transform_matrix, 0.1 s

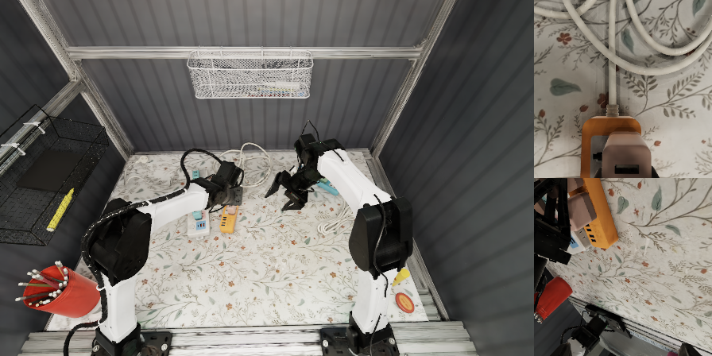R 355 -95 180, -10 64 -76, -35 -74 -57, 67. L 456 60 71, 55 -10 -83, -13 -99 3, 26. Camera -52 -61 793, 63 -1 -77, -2 -100 0
right matrix: 0.931 -0.351 -0.098 0.355 -0.213 -0.741 0.637 -0.095 -0.296 -0.572 -0.765 0.180; gripper: 0.067
left matrix: 0.824 -0.127 0.552 0.456 -0.086 -0.991 -0.099 0.060 0.560 0.034 -0.828 0.071; gripper: 0.026

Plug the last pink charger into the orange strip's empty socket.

right matrix: 0.930 -0.353 -0.099 0.355 -0.213 -0.741 0.637 -0.095 -0.298 -0.572 -0.764 0.180; gripper: 0.068
left matrix: 0.854 -0.125 0.504 0.453 -0.102 -0.992 -0.074 0.060 0.510 0.011 -0.860 0.065; gripper: 0.010
